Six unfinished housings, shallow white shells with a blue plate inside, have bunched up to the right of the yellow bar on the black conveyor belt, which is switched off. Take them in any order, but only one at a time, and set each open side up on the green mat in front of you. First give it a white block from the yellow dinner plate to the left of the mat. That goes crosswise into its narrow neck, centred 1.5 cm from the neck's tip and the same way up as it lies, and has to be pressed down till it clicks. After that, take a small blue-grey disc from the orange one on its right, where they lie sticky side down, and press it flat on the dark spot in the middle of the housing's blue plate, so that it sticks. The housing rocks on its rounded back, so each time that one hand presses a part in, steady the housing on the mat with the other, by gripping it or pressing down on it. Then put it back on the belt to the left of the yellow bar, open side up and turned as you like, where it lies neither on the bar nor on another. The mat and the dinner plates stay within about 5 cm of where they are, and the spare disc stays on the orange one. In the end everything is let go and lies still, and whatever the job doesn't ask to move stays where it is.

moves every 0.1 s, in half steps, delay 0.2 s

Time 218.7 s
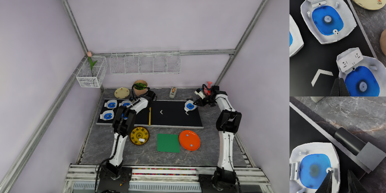C550 R606718407442574533574531559024 L479710395457577547545474585002

R490426518523496508500 L500494504
R491430516519496508500 L501494503
R492444514515496506500 L502496501
R495470509509498505500 L502496501
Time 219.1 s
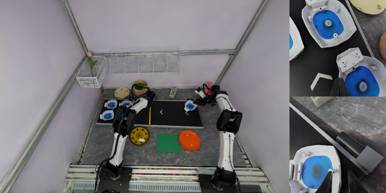C550 R605714408441572536573529561024 L478709396455576547544473586002

R496494498 L502496501
R499504497 L502496501
R502508496 L502496501
R504508497 L502496501
